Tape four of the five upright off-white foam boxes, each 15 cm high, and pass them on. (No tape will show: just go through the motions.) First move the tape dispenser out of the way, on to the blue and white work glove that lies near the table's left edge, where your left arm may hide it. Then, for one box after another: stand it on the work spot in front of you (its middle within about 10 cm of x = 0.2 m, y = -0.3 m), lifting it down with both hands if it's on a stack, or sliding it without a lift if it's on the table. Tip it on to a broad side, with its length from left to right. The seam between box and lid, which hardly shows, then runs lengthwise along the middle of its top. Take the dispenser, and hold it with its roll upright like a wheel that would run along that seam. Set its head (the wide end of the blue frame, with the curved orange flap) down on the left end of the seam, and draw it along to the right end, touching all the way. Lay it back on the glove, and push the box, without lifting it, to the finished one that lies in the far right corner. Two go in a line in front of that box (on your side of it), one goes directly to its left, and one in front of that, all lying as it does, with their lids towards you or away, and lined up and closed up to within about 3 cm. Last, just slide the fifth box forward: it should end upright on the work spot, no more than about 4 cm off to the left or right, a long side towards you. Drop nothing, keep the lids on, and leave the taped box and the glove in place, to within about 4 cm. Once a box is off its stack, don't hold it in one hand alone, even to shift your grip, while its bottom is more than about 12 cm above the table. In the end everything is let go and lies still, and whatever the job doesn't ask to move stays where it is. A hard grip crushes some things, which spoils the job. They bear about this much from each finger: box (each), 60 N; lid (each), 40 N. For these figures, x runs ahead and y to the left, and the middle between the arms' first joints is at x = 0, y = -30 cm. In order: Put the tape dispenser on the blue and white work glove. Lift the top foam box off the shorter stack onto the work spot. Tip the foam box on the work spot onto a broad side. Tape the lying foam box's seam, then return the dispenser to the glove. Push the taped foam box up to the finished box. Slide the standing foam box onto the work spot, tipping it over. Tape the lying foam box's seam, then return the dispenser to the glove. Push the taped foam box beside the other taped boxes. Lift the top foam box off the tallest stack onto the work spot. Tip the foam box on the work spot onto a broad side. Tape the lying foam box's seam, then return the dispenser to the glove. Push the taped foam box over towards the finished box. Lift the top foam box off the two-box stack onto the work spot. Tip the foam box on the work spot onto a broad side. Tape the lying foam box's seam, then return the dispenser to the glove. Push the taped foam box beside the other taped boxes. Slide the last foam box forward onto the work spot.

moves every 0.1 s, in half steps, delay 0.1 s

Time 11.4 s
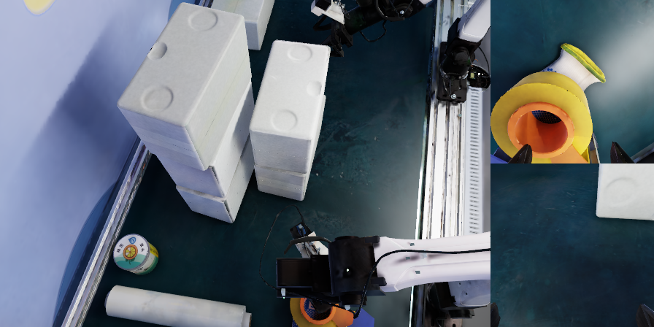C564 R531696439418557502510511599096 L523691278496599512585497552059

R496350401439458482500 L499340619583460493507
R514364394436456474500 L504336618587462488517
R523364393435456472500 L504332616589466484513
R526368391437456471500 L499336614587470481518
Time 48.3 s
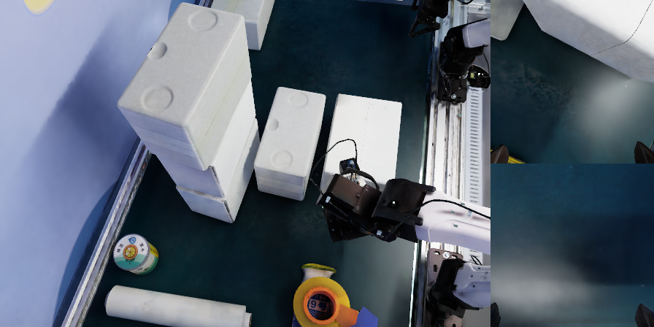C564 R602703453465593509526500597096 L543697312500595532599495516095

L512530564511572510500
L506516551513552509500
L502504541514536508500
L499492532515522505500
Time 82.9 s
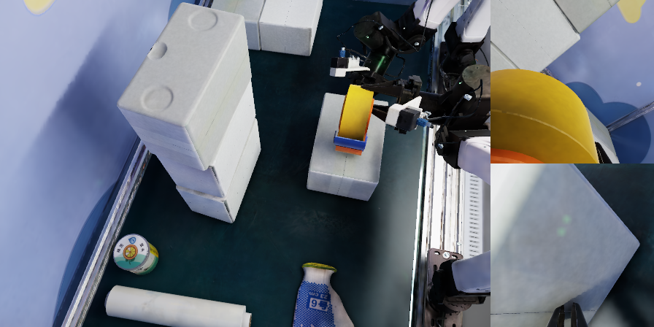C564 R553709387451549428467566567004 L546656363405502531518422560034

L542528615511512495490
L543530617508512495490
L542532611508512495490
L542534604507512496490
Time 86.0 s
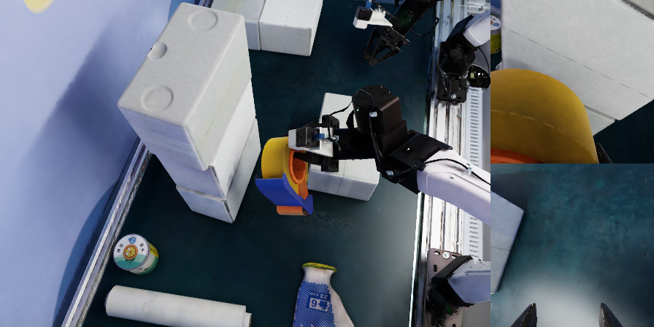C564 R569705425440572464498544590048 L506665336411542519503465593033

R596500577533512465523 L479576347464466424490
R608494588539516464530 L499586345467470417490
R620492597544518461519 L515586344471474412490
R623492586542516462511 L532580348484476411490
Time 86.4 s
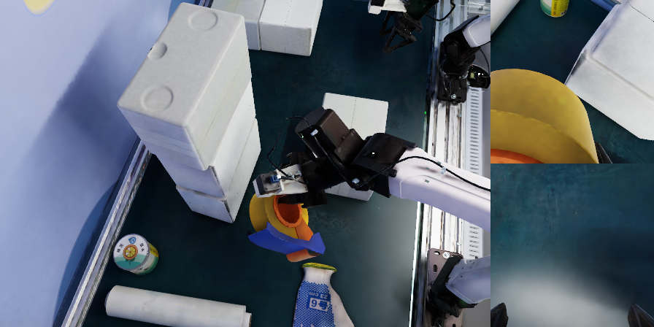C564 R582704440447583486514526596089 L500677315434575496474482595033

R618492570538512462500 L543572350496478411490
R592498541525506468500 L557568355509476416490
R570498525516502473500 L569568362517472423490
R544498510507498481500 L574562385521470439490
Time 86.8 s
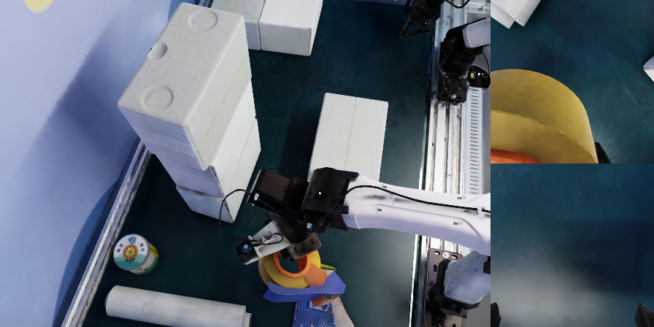C564 R597703452458591507527504596095 L502690292474596490452496588033

R528496503504498488500 L575554405520470452490
R517494501502498492500 L564554436511478469490
R513494499500500493500 L558562454507486477490
R512494500498502494500 L544564472499494484490
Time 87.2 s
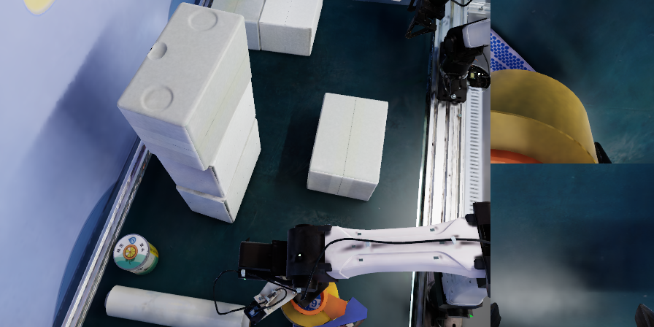C564 R600704453462592510525500597095 L509699278496600500436498577033

R512494500498502494500 L525558480497498492490
R510494501 L512538478493500497490
R506498498 L509524477493500500490
R503500498 L511512476492500498490
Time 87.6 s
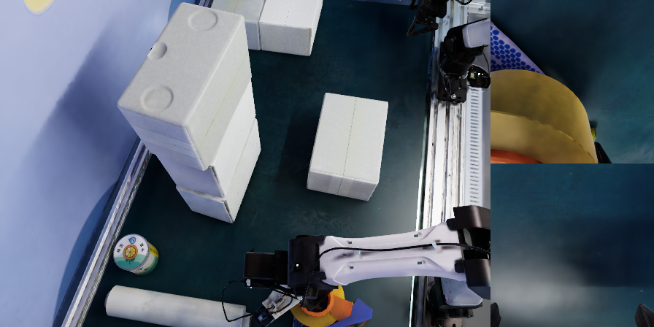C564 R601703453464593510525500597095 L512707278500600503435498576033

L516506476491500496490
L520504476491500494490
L522504474491500494490
L522504474491500494490
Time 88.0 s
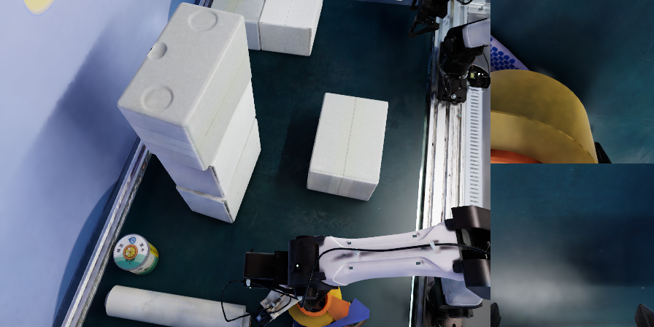C564 R602703453464593509525500597095 L511708279499600503435497576033

L522504474491500494490
L521504477491500494490
L515500483492502495490
L511496488493502497490
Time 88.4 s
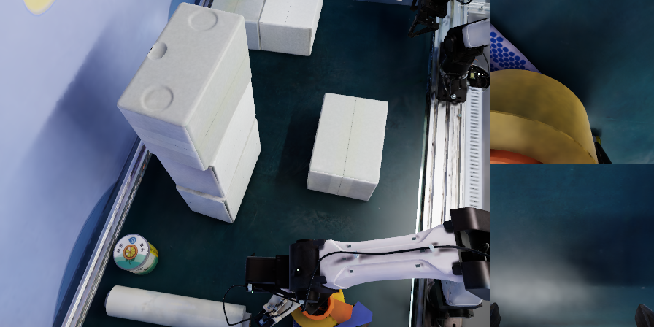C564 R602703453465593509525500597095 L513709277500600502435499576033

L507494493
L504494495
L502496499
L500496500
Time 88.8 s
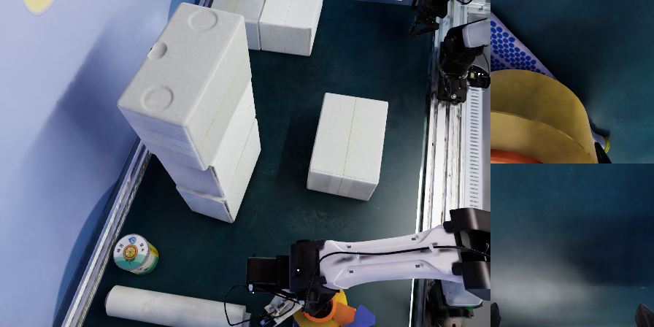C564 R602703453465593509525500597095 L514709275502600499435502576033

L498496501
L498496501
L498496501
hold
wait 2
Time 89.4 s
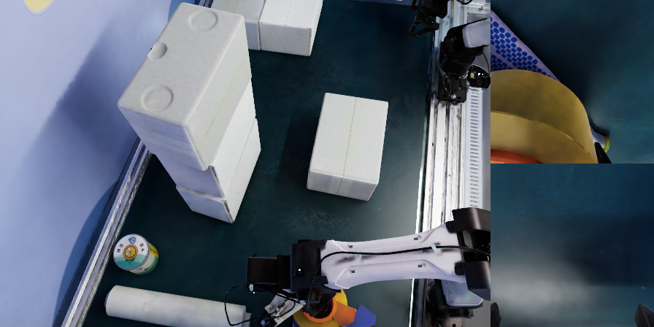C564 R602703453465593509525500597095 L514709275502600499435502576033

hold
L500510500
L500522500
L498528501
L492530503
L487522501
L487518501
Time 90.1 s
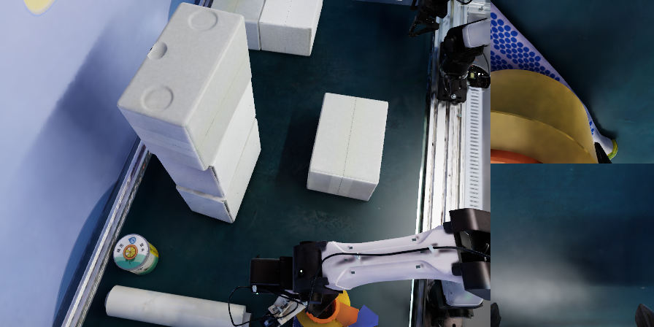C564 R602703453465593509525500597095 L516711275503600499435503576033

L487514501501500502527
L487514501501500502527
L488514503501500502519
L488514503
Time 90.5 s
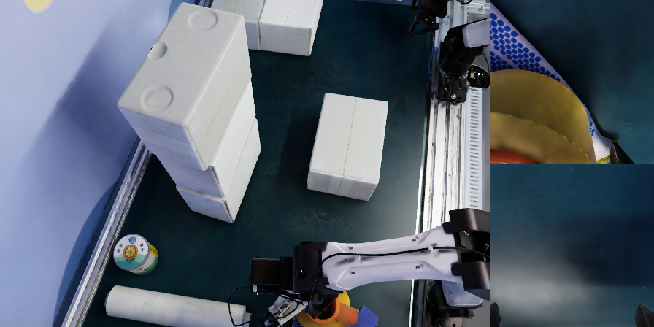C564 R602703453465593509526500597095 L515711275502600499435502576059

L490514504
L495512503
L497488502
L499464503
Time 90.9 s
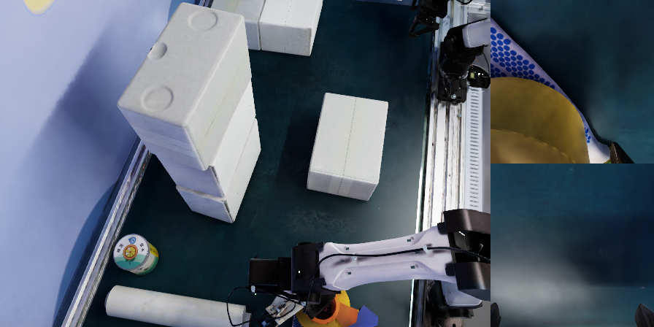C564 R602703453465593509526500597095 L514713275501600499435502576059

L499430503
L500402504503502501500
L508406516504520502500
L520420528505536504500
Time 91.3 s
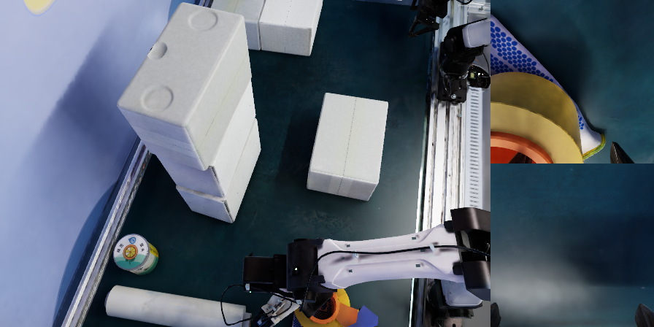C564 R602703453465593509526500597095 L512705275501600499436501577059

L533442545507562503500
L538452561507580503500
L535458570510594508500
L537464569511598510500
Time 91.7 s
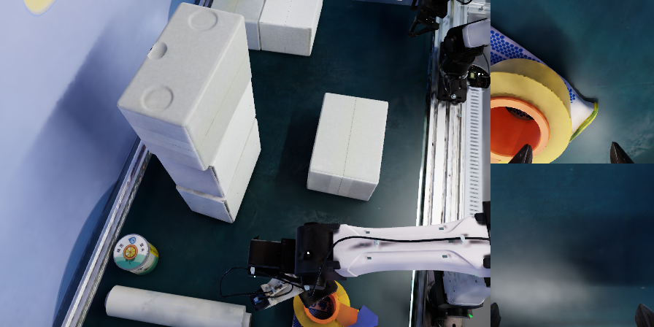C564 R602703453465593509526500597095 L514698281498600500459499591059

L538474568511600510500
L540482567511600510500
L539488570512602511509
L537490569515602512509
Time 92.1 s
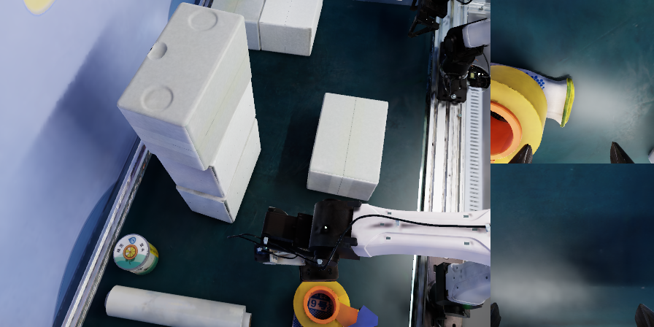C564 R602703453465593509526500597095 L519695290496600505506495600061

L533490571517602515513
L530492573520602516509
L531496575521602518513
L531496575523602518508
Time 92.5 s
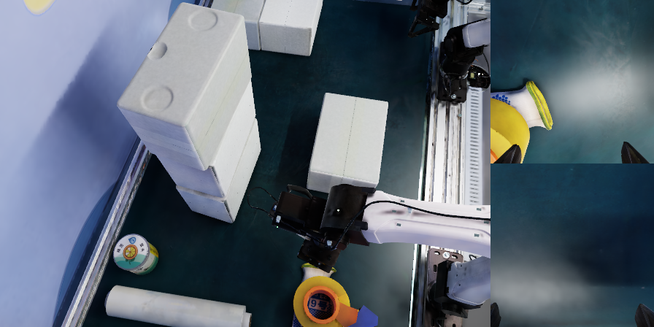C564 R602703453465593509526500597095 L524696299497599512552491585077

L534498576526602519511
L532498577527602521508
L533500579529602520509
L533502579529602520505
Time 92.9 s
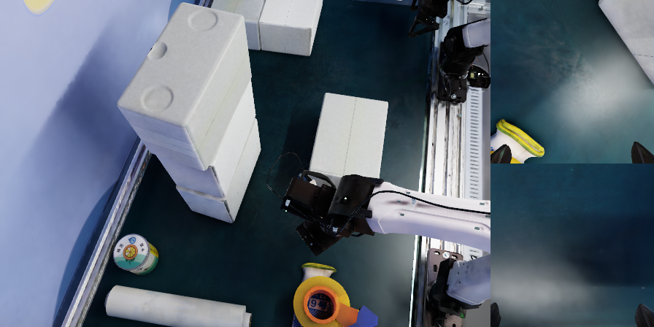C564 R601703453464593509526500597095 L529699308500598521586489550092

L532504577529600520500
L533510574528598518500
L530514566525586513500
L526516557521574511500
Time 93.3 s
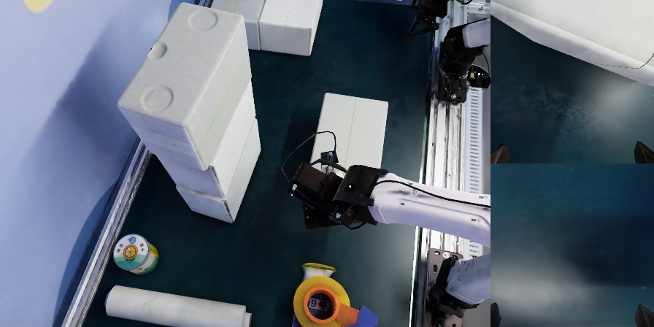C564 R601703453464593509526500597095 L533701318504596529600495505095

L522510543519554507500
L519504533515540505500
L516498525513524501500
L514498522511516498500
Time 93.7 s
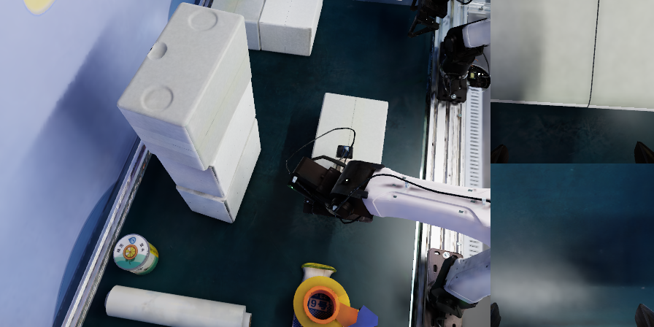C564 R601703453464593509526500597095 L535703322507595531598499480095

L513496518510510496500
L512496516510508496500
L512494516510506496500
L512494516510506496500
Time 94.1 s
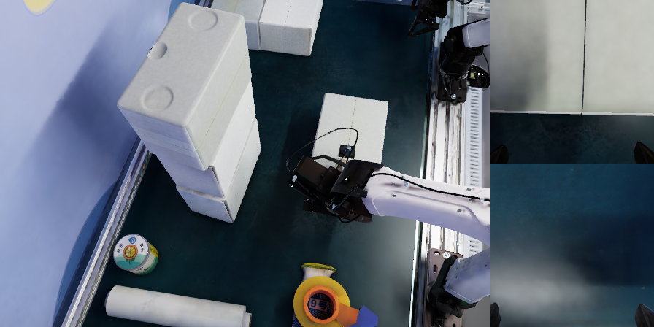C564 R601703453464593509526500597095 L535703323507595532597500476095

L513496513507506496500
L510498508505504497500
L506498506
hold
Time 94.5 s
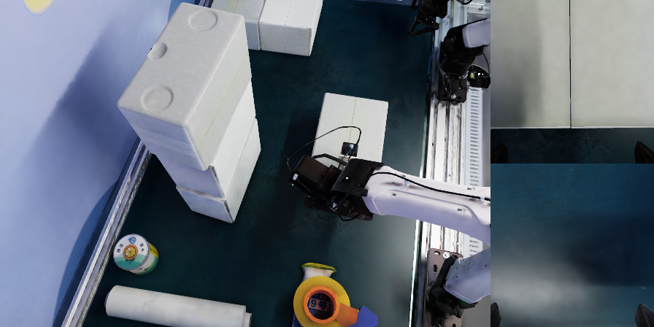C564 R601703453464593509526500597095 L536703325510593535597500474095

hold
hold
hold
L504500514
L508500531
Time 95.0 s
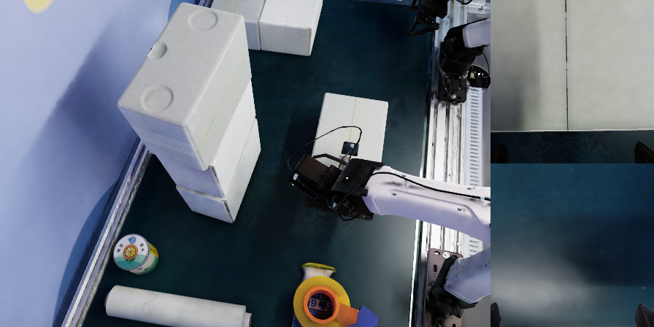C564 R601703453464593509526500597095 L536703325510593535596499473095

L514500564504498500500
L515500587506496498500
L513496610512492500500
L512490627518492498500
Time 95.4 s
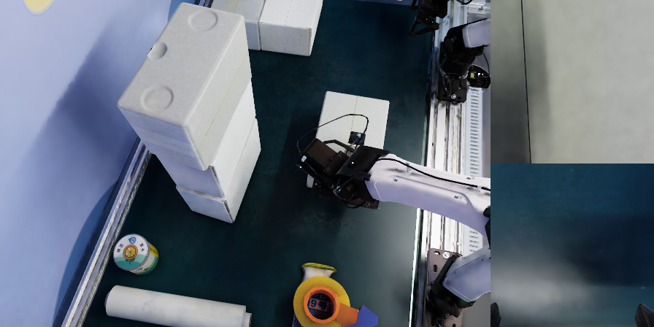C564 R601703453464593509526500597095 L542704333514593534595497470095

L515486647525492498500
L514482661529490498500
L516478672534490498500
L518476678536490496500
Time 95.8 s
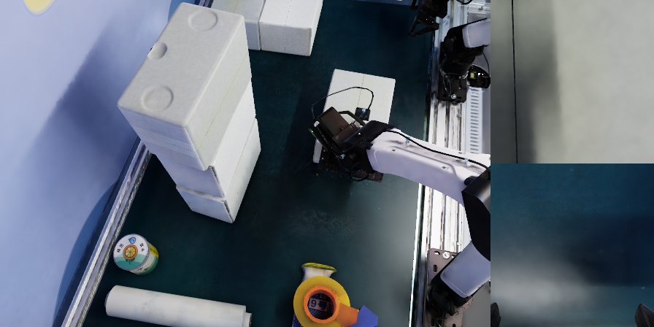C564 R601703453464593509526500597095 L547706351516591538595496470095

L517472681538490497500
L518470682538490497500
L518468682538490497500
L519468684537490495500
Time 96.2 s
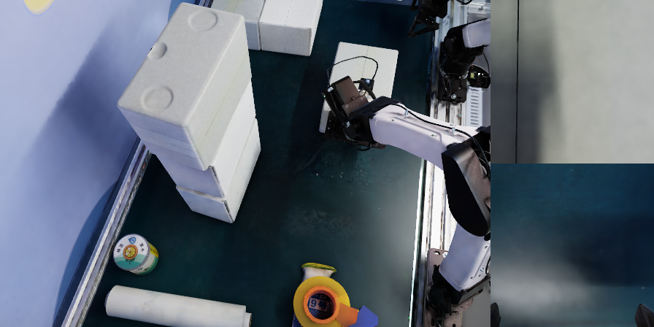C564 R601703453464593509526500597095 L553708374518587547595496471095

L519468684540492496500
L521468683540492496500
L523468679537492495500
L523466679537492495500
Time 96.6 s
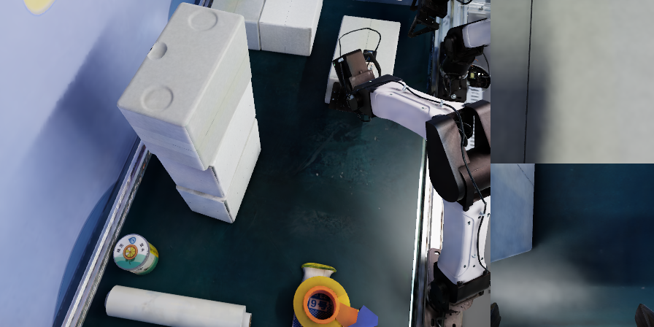C564 R601703453464593509526500597095 L559708397520580556596497471095

L522464673537492495500
L521464664536494496500
L518466640534494498500
L513468622529494498500
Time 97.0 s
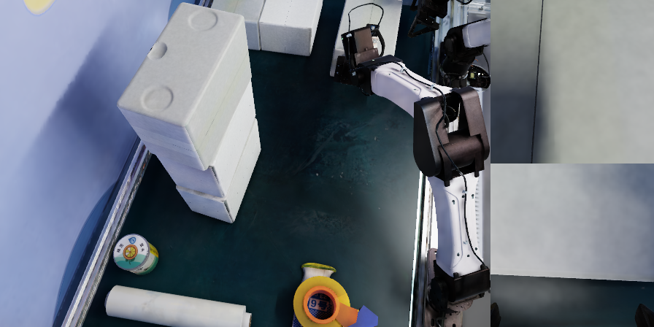C564 R601703453464593509526500597095 L565709421522573565596497471095

L508470592523492499500
L502470574522492501500
L496474550517494501500
L490476537514494503500
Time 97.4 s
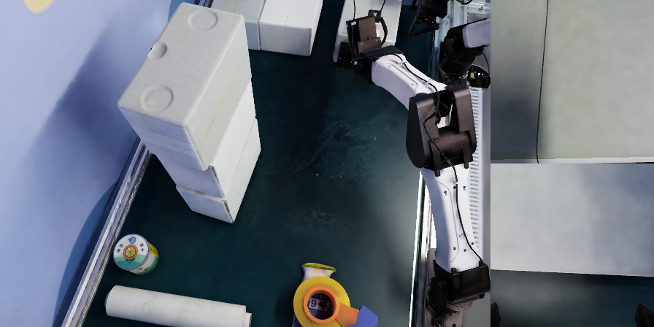C564 R601703453464593509526500597095 L568708432523568570596497472095

R490500504 L488474529514494503500
R482500505 L486474523514494503500
R454500513 L477458486514494503500
R431498525504502502500 L467442452514494503500
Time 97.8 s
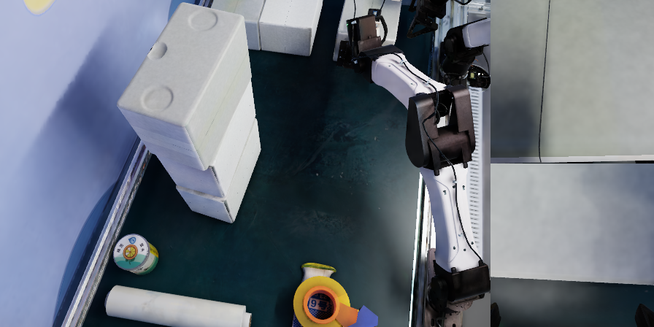C564 R600703452464593507524502597095 L568708432523567570596497472095

R412496537507506507500 L462420425514494503500
R405496548511512510500 L451380429520494506500
R413496550511512514500 L452374469529496508500
R417488552515512516500 L463398497527498509500
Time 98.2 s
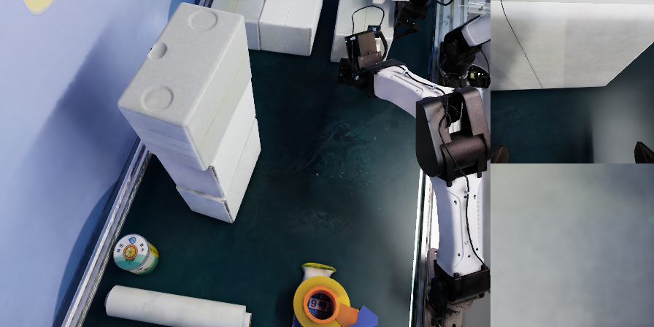C564 R588705453464593503522505598095 L566707417524570567596493474095

R438484548517512515500 L480436513521500508500
R453482542516508514500 L486468511513498506500
R469482536515506512500 L489470509510498505500
R475484532514504508500 L487466513511498507500
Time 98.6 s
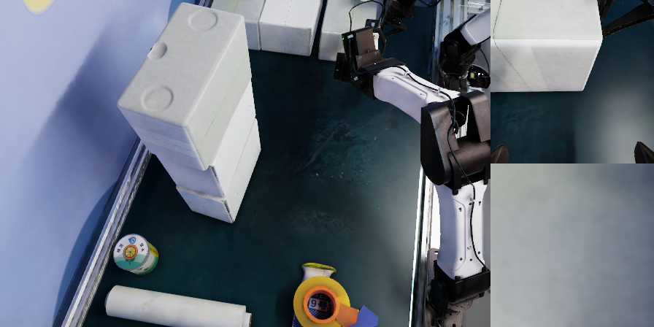C564 R581705456461592505525505597095 L563701416523567571596495474095

R479484530514504508500 L487464513513498506500
R479484527514502508500 L489466512510498505500
R482484528514502508500 L490468511510498505500
R481486526514502508500 L493474507508498505500
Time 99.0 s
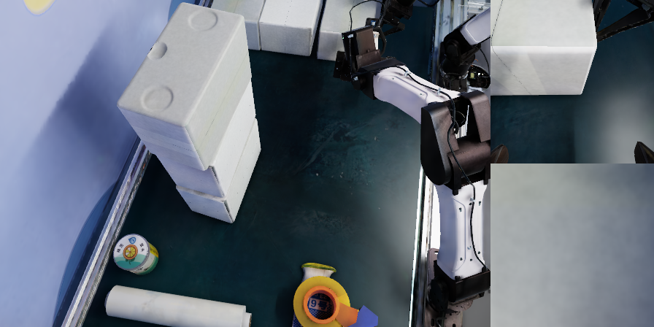C564 R580705456460592506526505597095 L563699417522565572596497473095

R483486525511502507500 L493478504505498504500
R487488520510500505500 L495488503
R492492514507500503500
R499498506 L497504499
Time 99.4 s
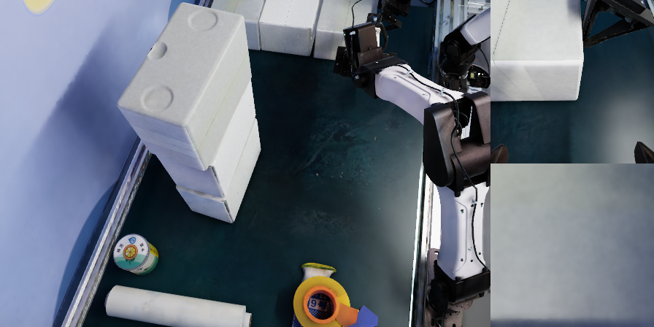C564 R578703459458590511526501596095 L562696418521563575596499474095

L497504499
R502502496 L500504500
R502502496
R502502496
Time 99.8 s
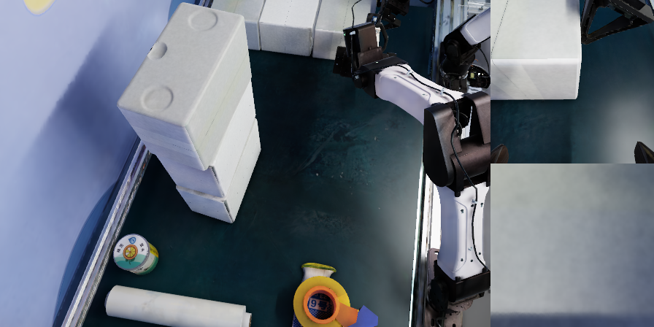C564 R578703460457589512526500596095 L562696418520564575597500474095

R502502496
R502502496
R502502496
R502502496
R502502496
R502502496 L499504498
R502502496 L499504498
R502502496 L500504500
R502502496
R502502496
R502502496
R502502496 L500504500
R522492491 L499502498
R543482485
R548468467494500499500 L483482477500496493500
R547460451492502498500 L468462456501492490500
